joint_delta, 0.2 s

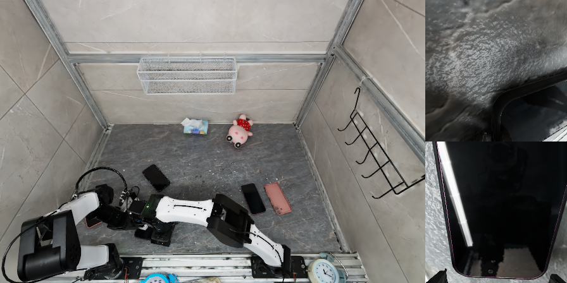R joints 75 131 107 -68 0 -6, 119 117 32, -2 -1 -100, 99 -17 -1, 74. L joints 14 78 31 -55 28 26, 146 263 17, -8 -49 -87, -13 -86 50, 13. Camera -117 -57 888, 64 -1 -77, -1 -100 0

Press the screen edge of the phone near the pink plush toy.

R499501492508500499499 L496515485529483503501
